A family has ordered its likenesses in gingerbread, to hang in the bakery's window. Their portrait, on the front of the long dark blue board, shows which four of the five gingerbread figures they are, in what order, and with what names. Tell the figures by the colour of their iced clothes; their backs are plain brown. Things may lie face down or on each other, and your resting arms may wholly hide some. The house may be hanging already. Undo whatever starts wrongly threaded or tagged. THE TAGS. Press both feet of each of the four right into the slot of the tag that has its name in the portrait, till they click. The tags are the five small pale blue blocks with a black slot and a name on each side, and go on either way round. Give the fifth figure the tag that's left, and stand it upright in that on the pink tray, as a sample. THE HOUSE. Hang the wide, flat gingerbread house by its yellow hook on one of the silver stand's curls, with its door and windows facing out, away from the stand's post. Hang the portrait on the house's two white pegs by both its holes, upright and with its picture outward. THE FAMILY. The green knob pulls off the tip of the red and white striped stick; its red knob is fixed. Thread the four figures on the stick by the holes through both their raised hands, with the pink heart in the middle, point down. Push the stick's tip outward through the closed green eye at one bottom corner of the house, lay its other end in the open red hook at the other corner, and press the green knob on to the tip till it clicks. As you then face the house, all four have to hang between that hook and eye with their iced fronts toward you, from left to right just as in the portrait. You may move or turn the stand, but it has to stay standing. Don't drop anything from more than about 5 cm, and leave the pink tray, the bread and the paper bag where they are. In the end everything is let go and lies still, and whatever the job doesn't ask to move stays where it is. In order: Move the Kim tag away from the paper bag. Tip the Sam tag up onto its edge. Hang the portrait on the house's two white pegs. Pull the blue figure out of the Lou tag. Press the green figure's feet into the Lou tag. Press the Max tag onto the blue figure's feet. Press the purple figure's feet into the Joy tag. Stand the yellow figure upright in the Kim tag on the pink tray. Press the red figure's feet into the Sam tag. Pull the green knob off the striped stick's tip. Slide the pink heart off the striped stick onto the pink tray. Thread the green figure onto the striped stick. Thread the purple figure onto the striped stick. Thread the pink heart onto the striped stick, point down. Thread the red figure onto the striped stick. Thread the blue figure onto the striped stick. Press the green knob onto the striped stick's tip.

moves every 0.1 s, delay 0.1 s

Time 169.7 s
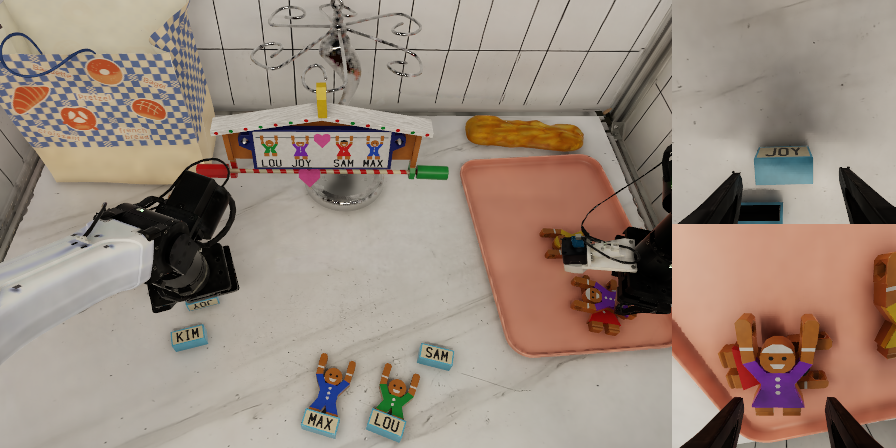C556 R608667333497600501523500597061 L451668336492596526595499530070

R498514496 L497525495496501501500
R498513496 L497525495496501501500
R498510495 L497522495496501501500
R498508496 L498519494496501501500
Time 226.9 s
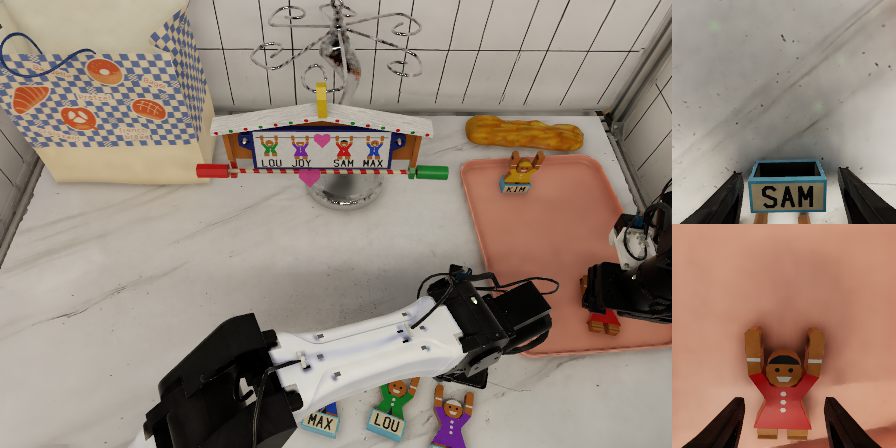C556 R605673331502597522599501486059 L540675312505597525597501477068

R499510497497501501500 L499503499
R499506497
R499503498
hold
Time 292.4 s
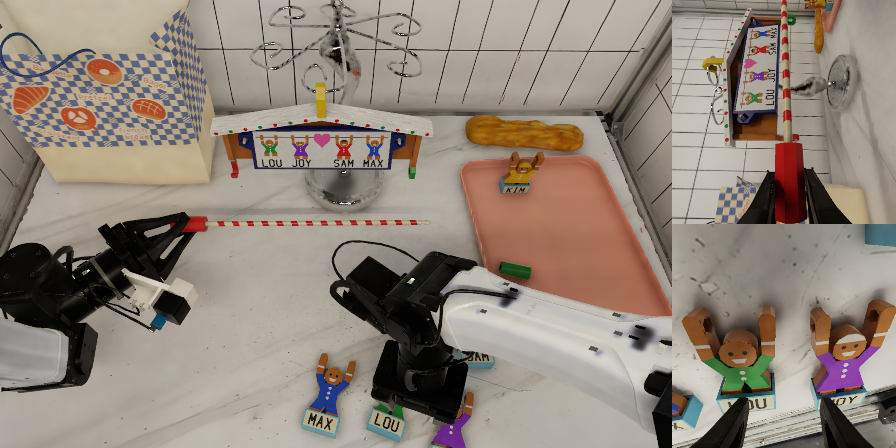C556 R526667291501598481595493468053 L452640344573500569505600495020

R482491512506500510500
R487493509505500507500
R492494506504500505500
R496496504502500503500
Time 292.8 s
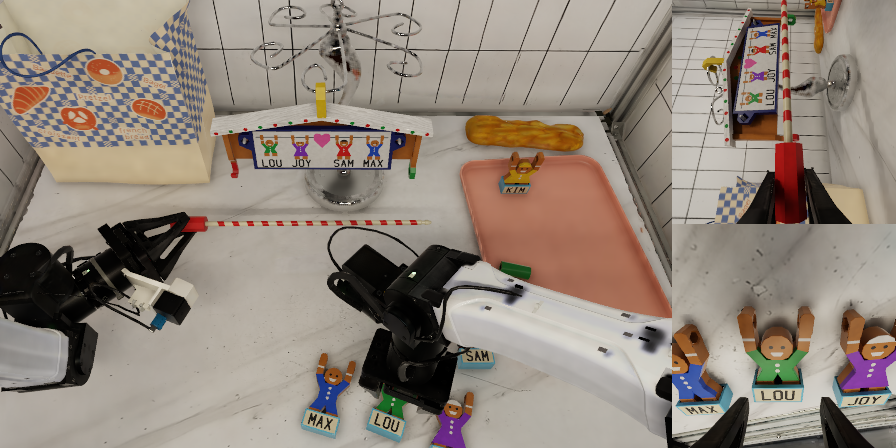C556 R522666293494599485595501468053 L452640344573500569505600495020

R498498502
hold
hold
hold
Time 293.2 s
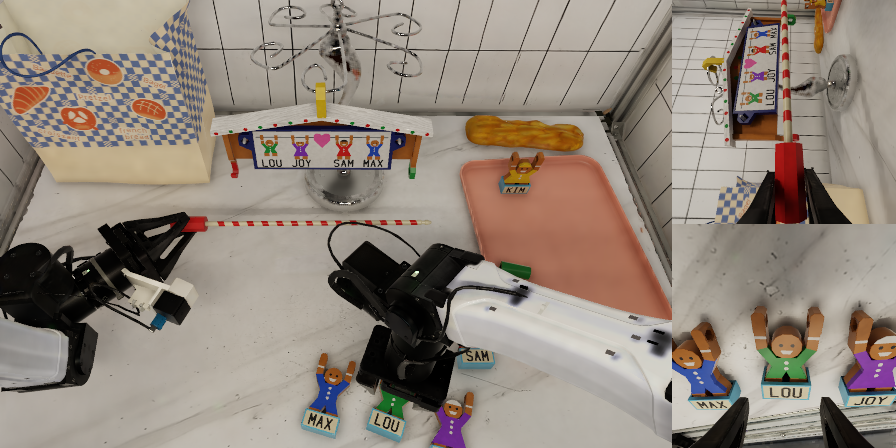C556 R521665294492599486595503467053 L452640344573500569505600495020

hold
R502510500
R502517500500500499500
R503522499
R504520497
R504521497499501497500
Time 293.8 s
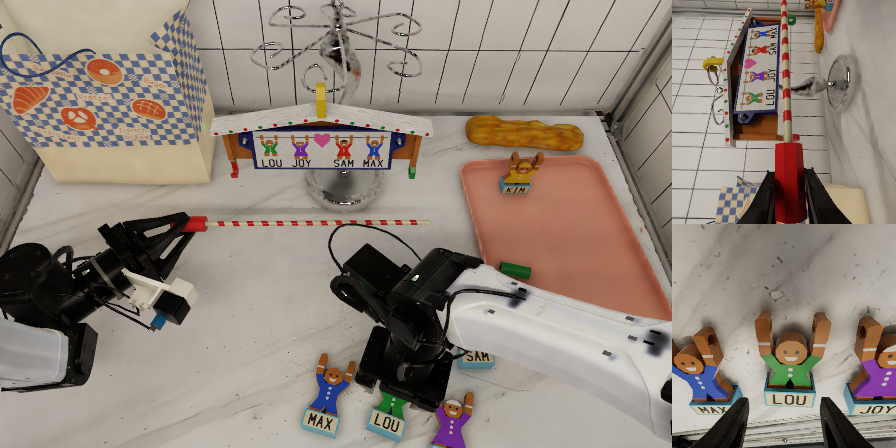C556 R521667294491599487594505468053 L452640344573500569505600495020

R504521497498501497500
R505523496498500496500
R505522495498500496500
R505521495498500496500
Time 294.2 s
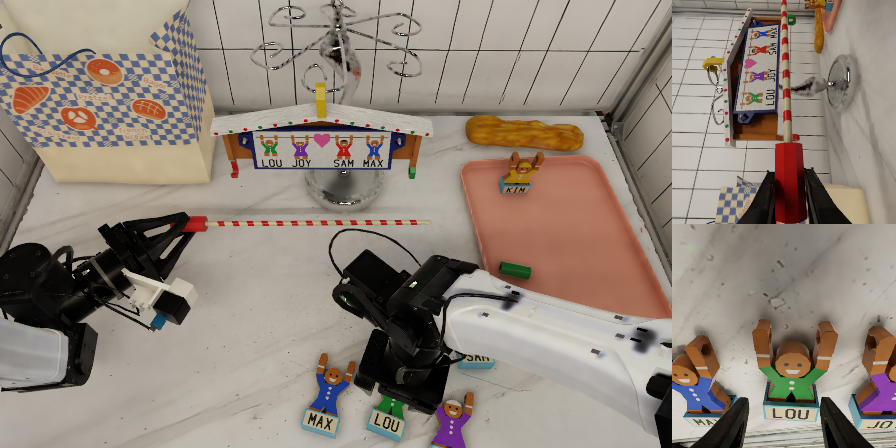C556 R520670295490599488594505467053 L452640344573500569505600495020

R505520495498500497500
R506520495498501496500
R506518495498501496500
R506515495497500496500
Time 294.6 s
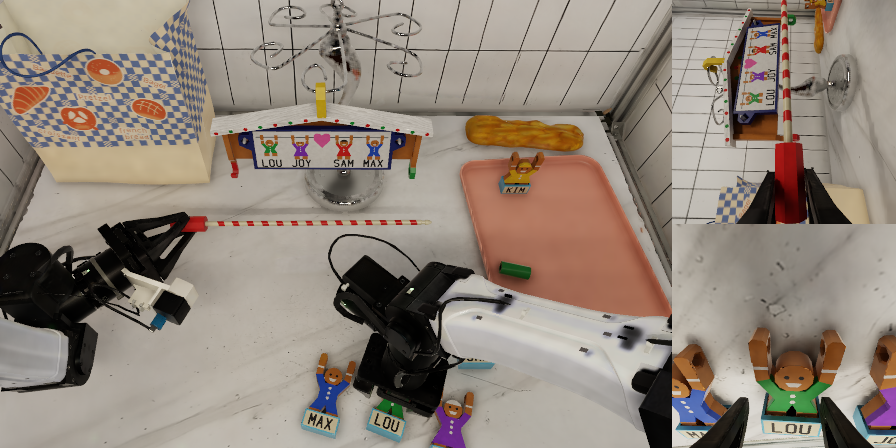C556 R520673294490599488594506467053 L452640344573500569505600495020

R506513495497500496500
R506512495497500496500
R506511495498500496500
R506511495498500497500
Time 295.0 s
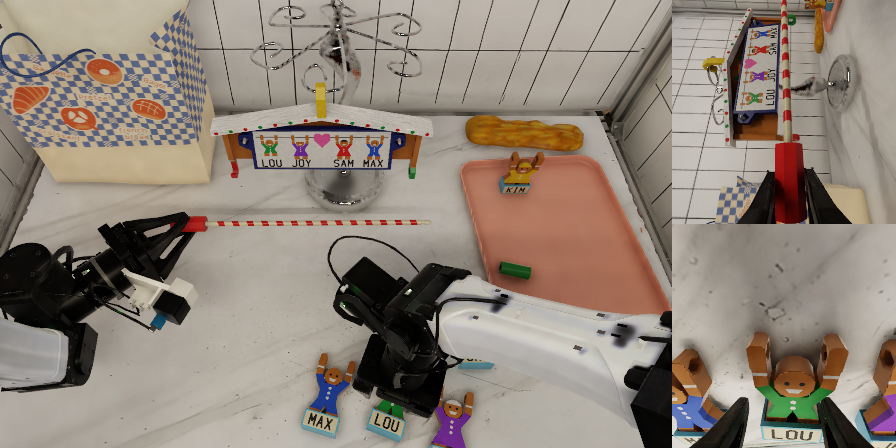C556 R520674294490599488594505467053 L452640344573500569505600495020

R506509495498500497500
R505506496
R502503499
hold
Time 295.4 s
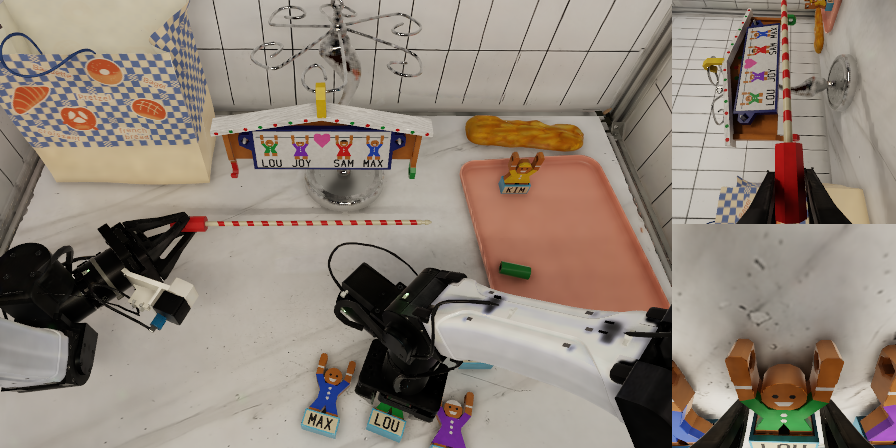C556 R522676293493599486594502467053 L452640344573500569505600495020

hold
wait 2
R501500500500500499460
R501500500500500499460
R501500500500500500460
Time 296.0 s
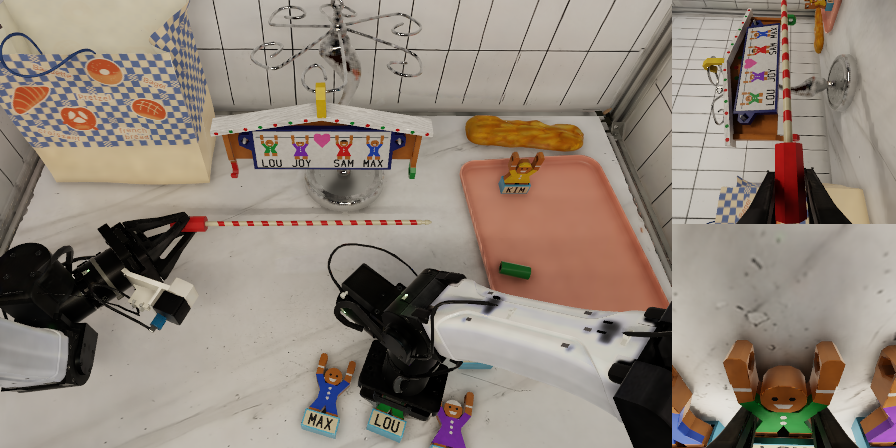C556 R522676293493599486594502467040 L452640344573500569505600495020

R501499500500500500460
R501499500500500500460
R501495500
R501491500
R502482502501500499490
R502473503502499499490
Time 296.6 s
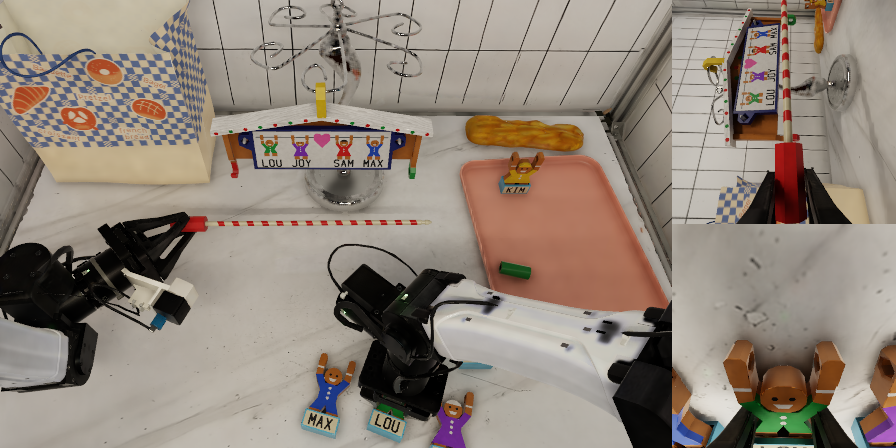C556 R522676293494599486594501467040 L452640344573500569505600495020

R505469512509498499490
R509468519515497499490
R515472526521495498490
R518476531524493496490
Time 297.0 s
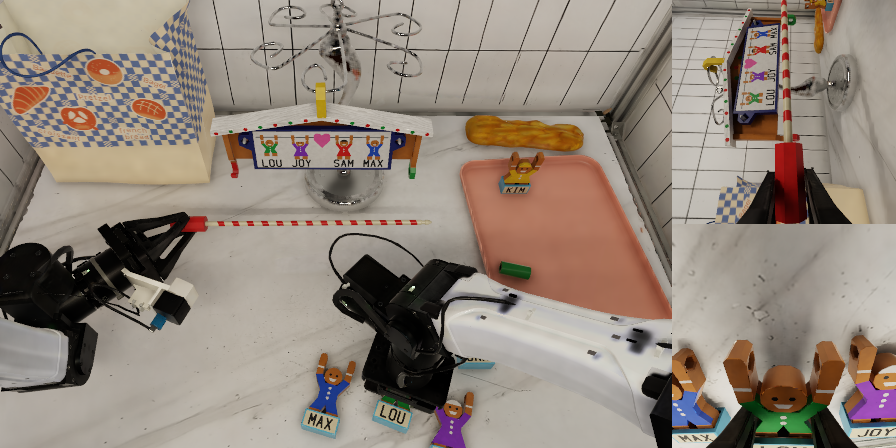C556 R524670296496600493595502468040 L452640344573500569505600495020

R520479534526493495490
R521481536527492495490
R520480539529492495490
R519479542530493496490
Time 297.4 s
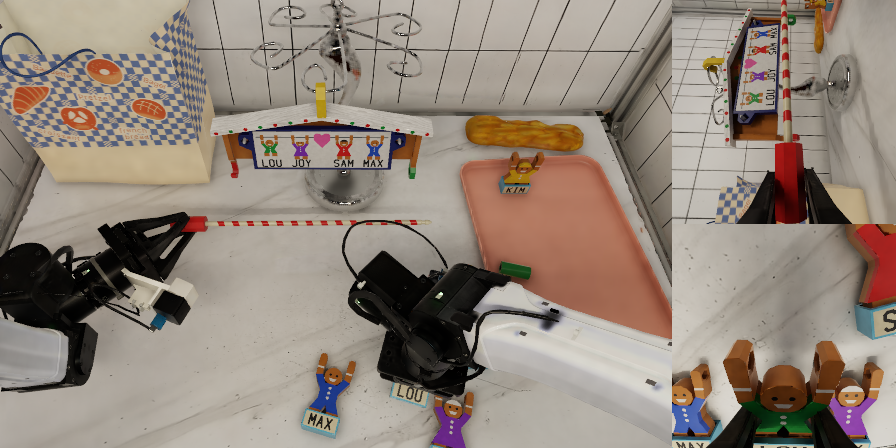C556 R529665303501599515597503476040 L452640344573500569505600495020

R518478543531493496490
R517477545531493496490
R516475545531493496490
R515473546532493496490
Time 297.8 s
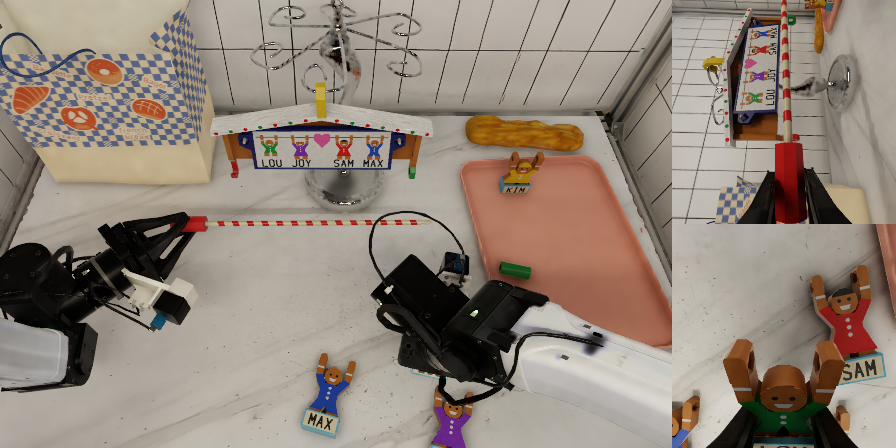C556 R537662313505591541599502484040 L452640344573500569505600495020

R515471546533492496490
R515469547533492497490
R514467548534492497490
R512465548535493497490
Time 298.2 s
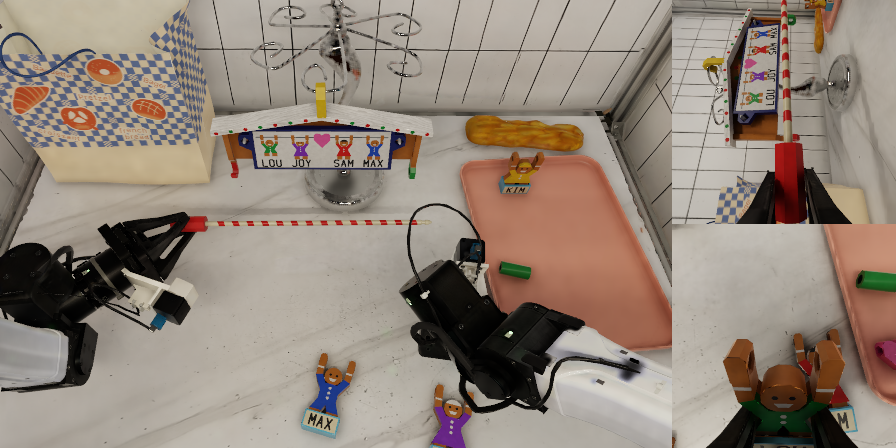C556 R543660321506580560600500491040 L452640344573500569505600495020

R510463548535492497490
R510460548536492498490
R505461539529494500490
R502458537529494501490
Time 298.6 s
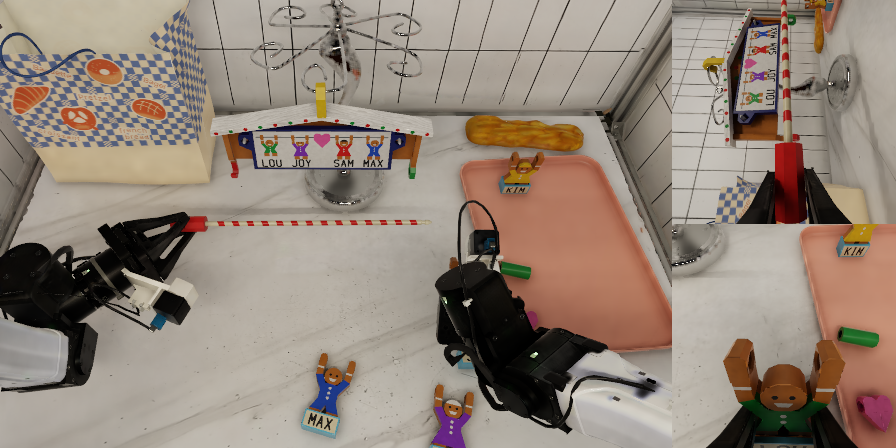C556 R549658330505564577600495498040 L452640344573500569505600495020

R500456535528494501490
R503461532527495501490
R495466526522495502490
R486470521518495502490
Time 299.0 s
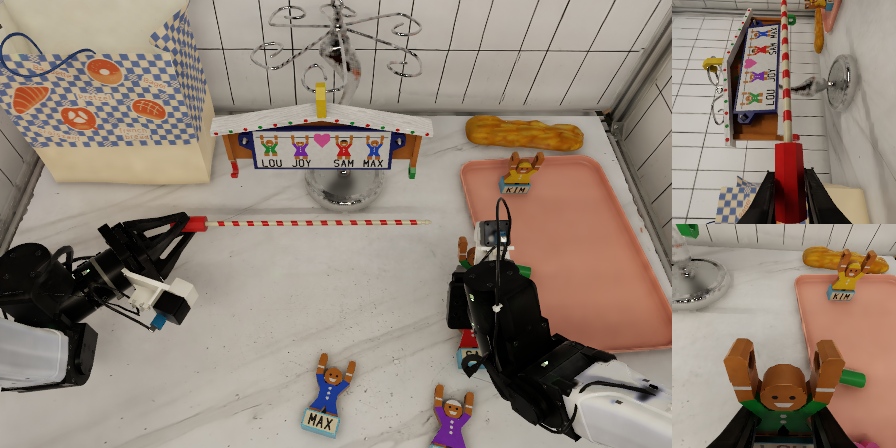C556 R551653337503549587600492501040 L452640344573500569505600495020

R482472518516496503490
R485474514514497503490
R486475512512498504490
R488476510510499504490
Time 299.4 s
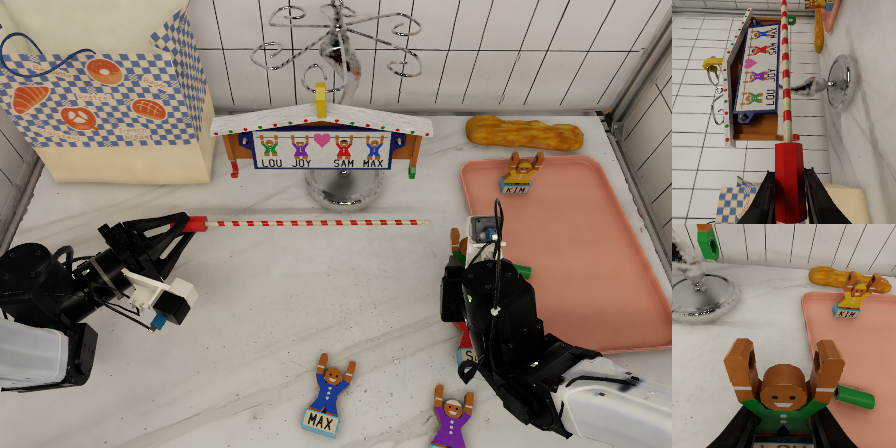C556 R548652340500543590600491504040 L452640344573500569505600495020

R487478509509500504490
R487479509508500504490
R490477510509501505490
R493475511509501505490
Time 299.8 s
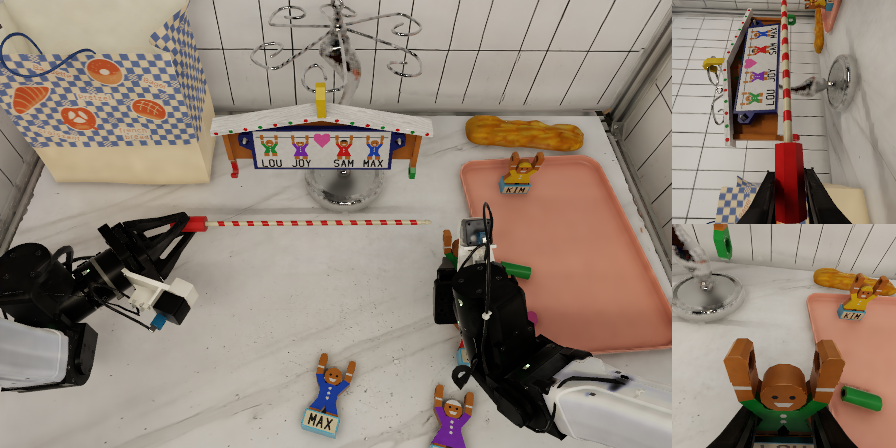C556 R546652340500543590599489505040 L452640344573500569505600495020

R494475511509501506490
R494476511509501506490
R494476511509501506490
R494478509508501505490
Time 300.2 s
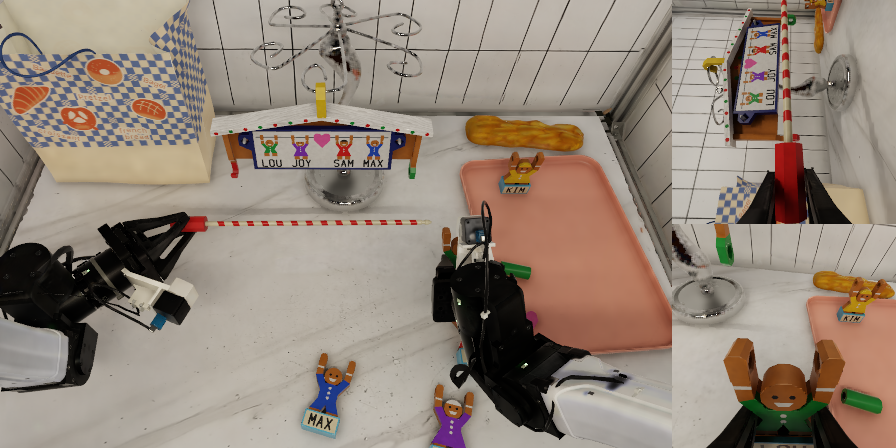C556 R545650341500540592599491504040 L452640344573500569505600495020

R496485506506500504490
R498492503503500502490
R500497501
hold
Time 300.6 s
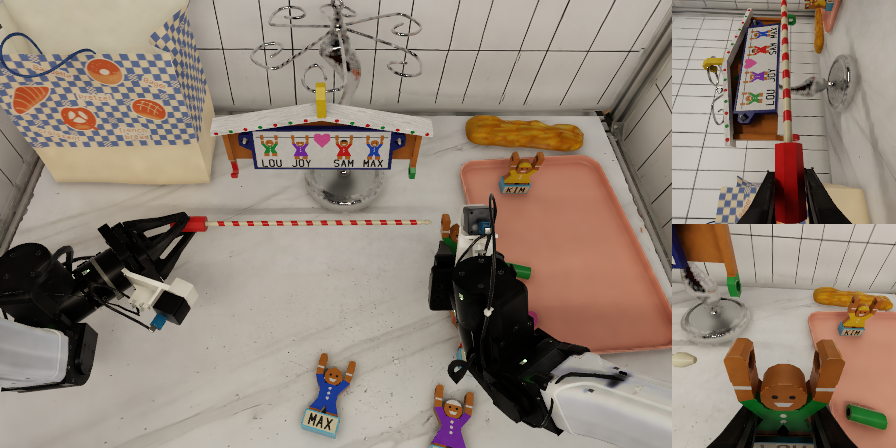C556 R544646343499535594600494503040 L452640344573500569505600495020

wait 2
R497499499
R495498498
R493498498
R492500497
R493502497
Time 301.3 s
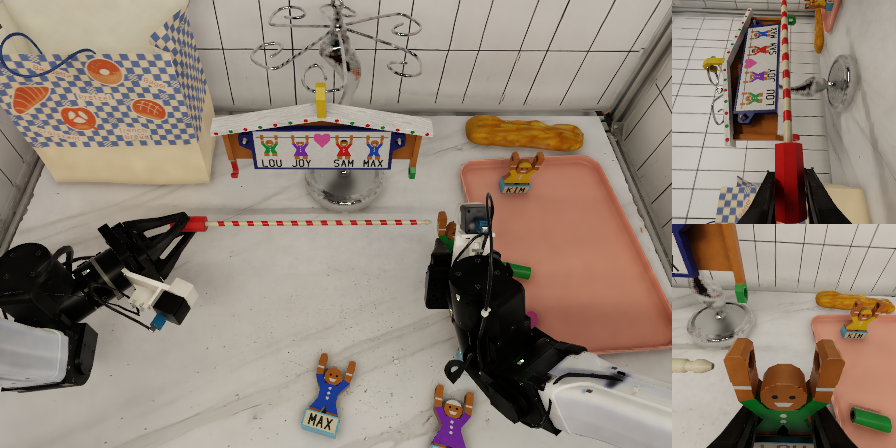C556 R542644343498533594600495504040 L452640344573500569505600495020

R496505498498501498490
R499507498497501498490
R501508498497501497490
R501508498497501497490
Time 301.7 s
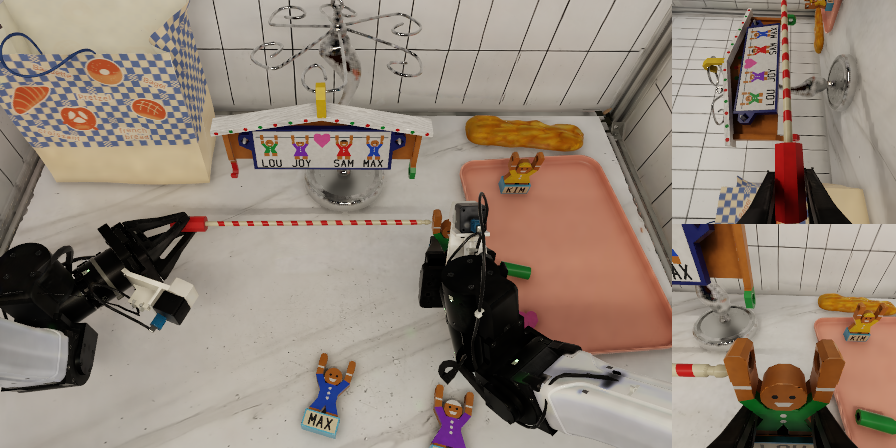C556 R540644343498533594600496504040 L452640344573500569505600495020

R501507498497500498490
R501507498497500498490
R501507498497500498490
R500505499
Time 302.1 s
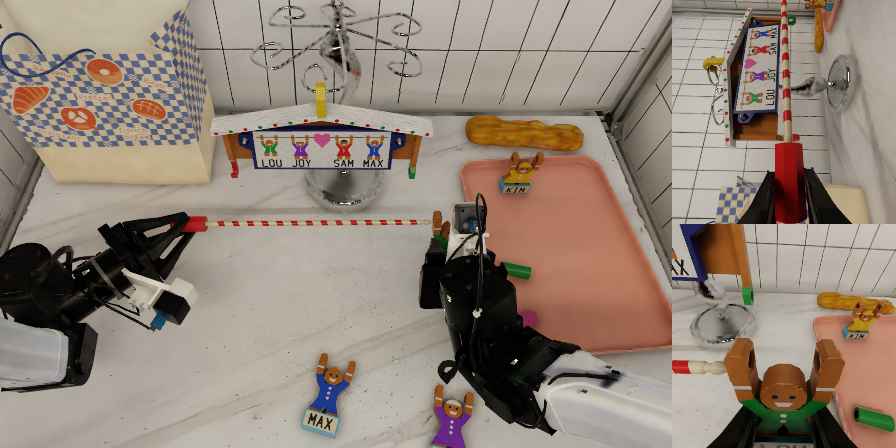C556 R541644342499534594600495503040 L452640344573500569505600495020

R500503499
hold
hold
hold
